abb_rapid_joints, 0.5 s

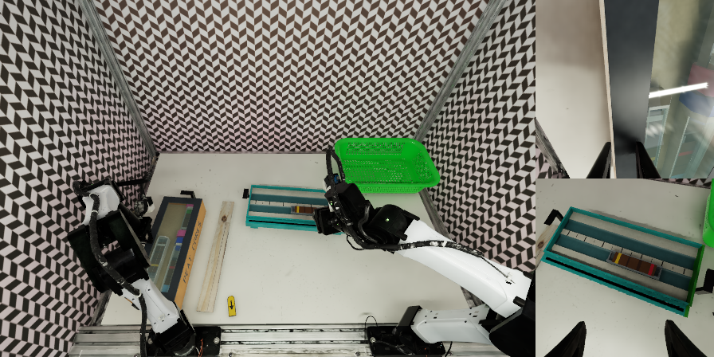R joints 46 74 66 -42 19 24, 280 -91 230, 65 21 -73, 27 -96 -4, 62. L joints 35 104 79 -71 9 39, 266 456 96, -2 -19 -98, -8 -98 19, 19. Camera -129 80 883, 63 -1 -77, -1 -100 1
T_ROB_R: MoveAbsJ [45.9,73.6,66.3,-42.4,18.8,24.2], vmax, fine, tool0;
T_ROB_R: g_MoveTo 62.2;
T_ROB_L: MoveAbsJ [34.6,103.8,79.0,-71.2,9.3,38.8], vmax, fine, tool0;
T_ROB_L: g_MoveTo 18.8;

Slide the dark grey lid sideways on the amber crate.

T_ROB_R: MoveAbsJ [44.2,75.8,71.7,-37.2,-2.5,33.3], vmax, fine, tool0;
T_ROB_R: g_MoveTo 61.7;
T_ROB_L: MoveAbsJ [30.4,99.5,74.5,-69.4,9.6,34.5], vmax, fine, tool0;
T_ROB_L: g_MoveTo 18.4;
